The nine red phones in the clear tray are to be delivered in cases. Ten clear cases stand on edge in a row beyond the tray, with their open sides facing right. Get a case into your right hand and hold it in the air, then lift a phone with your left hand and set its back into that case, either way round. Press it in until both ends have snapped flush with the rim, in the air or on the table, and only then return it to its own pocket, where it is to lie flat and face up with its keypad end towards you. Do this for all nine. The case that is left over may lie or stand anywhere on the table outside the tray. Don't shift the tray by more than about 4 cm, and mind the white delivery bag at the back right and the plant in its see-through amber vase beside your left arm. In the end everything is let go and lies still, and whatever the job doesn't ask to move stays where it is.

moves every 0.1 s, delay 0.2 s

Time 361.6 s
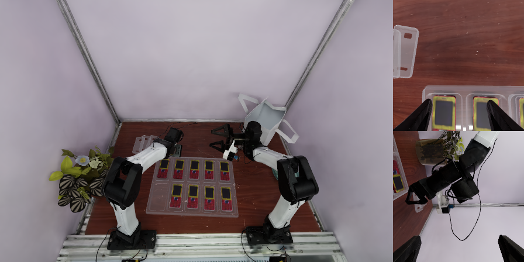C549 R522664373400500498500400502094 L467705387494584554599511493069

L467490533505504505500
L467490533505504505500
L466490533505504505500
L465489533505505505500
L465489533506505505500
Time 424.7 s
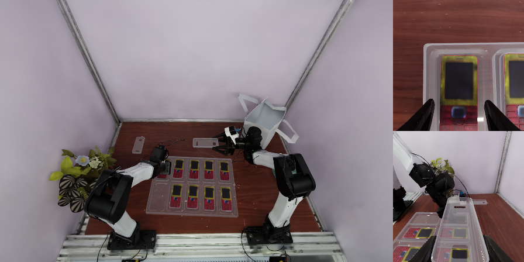C549 R525668371400502500500502600054 L457722367504587550600500493063

L499510497496500501500
L499510497497500501500
L499507498497500501489
L498506498497500501490
L498505496497500501460
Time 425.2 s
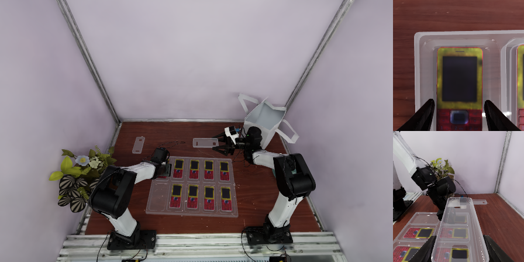C549 R525668371400502500500502600054 L457726366503589546600501493060

L498505496497500501460
L498506495497500501460
L498505495497500501460
L498505495497500501460
L499490499501500499490
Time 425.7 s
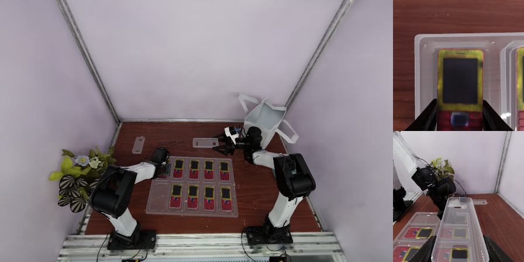C549 R525668371400502500500502600054 L457726367503588547600501493052

L500476503506500498490
L502461506511501496490
L503460507511501496490
L504451511513505496490
L505449511512510496490
L505455510510510497490
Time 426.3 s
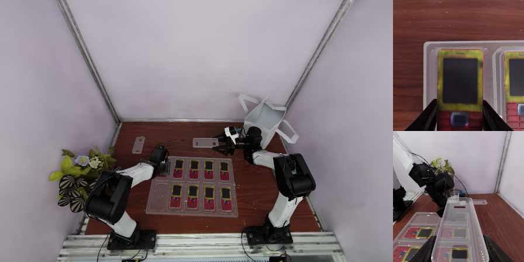C549 R525668371400502500500502600054 L457720367504586551600500492052

L506451512509516497490
L506451510506522498490
L508449505505527499490
L511447500505530500490
L515448493504532500490
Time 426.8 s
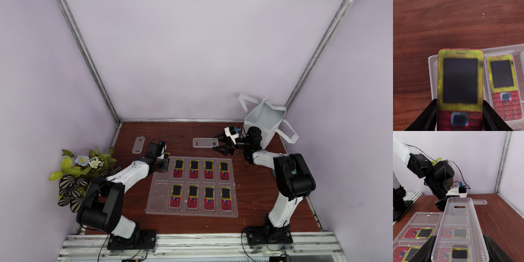C549 R525668371400502500500502600054 L458710369512584552598499478052

L515451490503533500490
R495514497500498500490 L513455489503530500490
R490528495 L512459488503527500490
R485541493500496500490 L511462488504524499490
R486537496500497500490 L509468491504518498490
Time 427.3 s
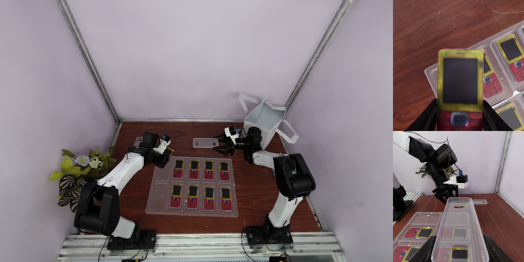C549 R525669371400502500500502600054 L461697368527586544585500448052

R481535492501495500490 L508468492504518498490
R478531490504495500490 L508465493504519498490
R474536488504494500490 L509462493505520498490
R479531491503496500490 L508470495505516497490
R473522492503495501490 L508475492503516498490
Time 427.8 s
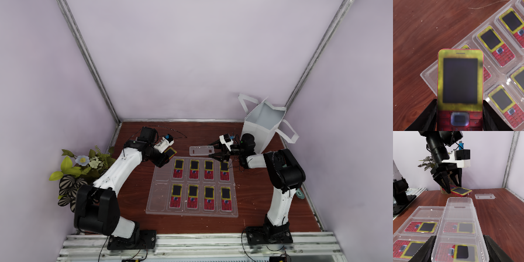C549 R520682368400503494494505600054 L464690366534587536572500431052

R465512494505494502490 L508475491501517498490
R455510493505493502490 L509469493502519498490
R463507497504494502490 L508471495503516497490
R464505497503496501490 L508473492503517497490
R462504496502496501490 L507473489502518497490
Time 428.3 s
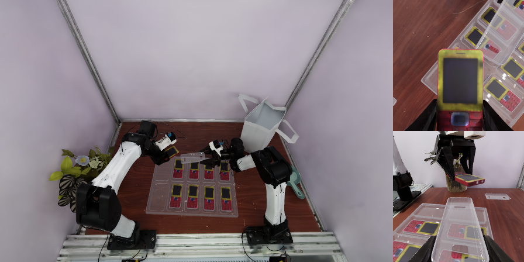C549 R508689363401503485485503599054 L466683364539588529558500419052

R455505494501495501490 L508470489502519497490
R462508494500496500490 L507472491502516497490
R463506495 L507480491502516497490
R465503497 L506488491501516497490
R463500497499501500490 L506491492501516497490
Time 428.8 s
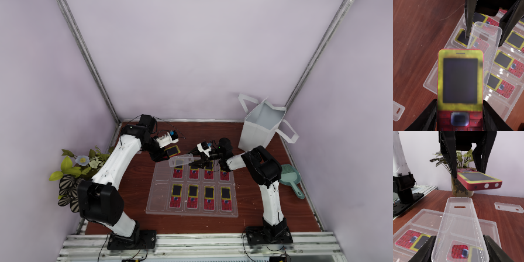C549 R495689359403502477477500597054 L468677363542588521543501410052

R465502495 L506490493502515496490
R473506498 L506487495503512495490
R484509502 L505491496503510495490
R490509504 L504494498503508495490
R492509504 L504497499503506495490
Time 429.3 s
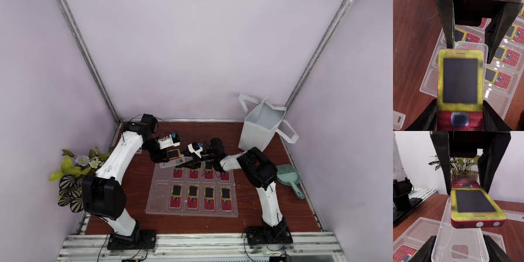C549 R485686356403501476476499597054 L469678361543590511529498404052

R493509503 L504499499503505495490
R493508502 L504500498503505495490
R493508502 L504500499503504494490
R494507501 L504500501504504494490
R496504499 L504499501504504494490
